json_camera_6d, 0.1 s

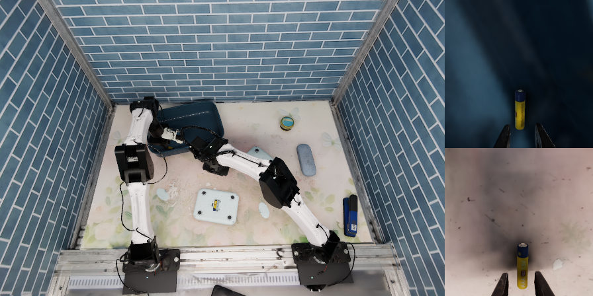R -15 93 1058, 9 30 95, 95 26 -17, 21. L -253 -16 1108, 23 54 81, -21 84 -50, 20. Camera 980, -1 -51 -86
{"right": {"position": [-0.015, 0.093, 1.058], "rotation": [0.295, -0.919, 0.264, 0.951, 0.256, -0.173], "gripper": 0.021}, "left": {"position": [-0.253, -0.016, 1.108], "rotation": [0.951, 0.055, -0.305, -0.210, 0.838, -0.503], "gripper": 0.020}}

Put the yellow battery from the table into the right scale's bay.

{"right": {"position": [-0.014, 0.095, 1.064], "rotation": [0.302, -0.916, 0.264, 0.949, 0.260, -0.180], "gripper": 0.022}, "left": {"position": [-0.251, -0.009, 1.123], "rotation": [0.946, 0.057, -0.321, -0.220, 0.836, -0.502], "gripper": 0.019}}
